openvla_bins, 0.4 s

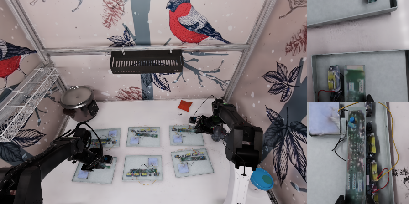R 259 169 892, -49 51 70, 5 -79 61, 21. L -256 318 753, 42 61 67, -15 77 -62, 21. Camera 807, -1 -70 -71

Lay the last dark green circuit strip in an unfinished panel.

128 128 128 127 128 128 0 128 128 128 128 128 128 1
